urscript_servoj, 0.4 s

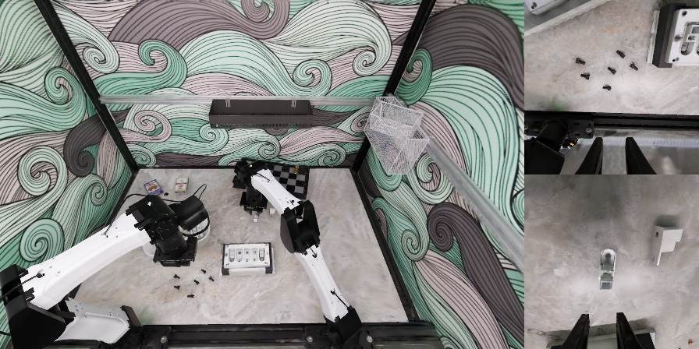R joints 32 147 141 -84 0 40, 418 -43 71, 2 0 -100, -14 -99 0, 25. L joints -44 79 78 -89 0 -47, 156 152 200, 1 0 -100, 4 -100 0, 21. Camera -123 -65 854, 69 -1 -72, 0 -100 1
servoj([0.5582, 2.5591, 2.4628, -1.4685, 0.0067, 0.6984]) # right
rq_move(186) # right
servoj([-0.7655, 1.3865, 1.3600, -1.5461, -0.0067, -0.8192]) # left
rq_move(197) # left

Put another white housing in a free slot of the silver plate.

servoj([0.5470, 2.5739, 2.4122, -1.4137, -0.0096, 0.6895]) # right
rq_move(183) # right
rq_move(199) # left
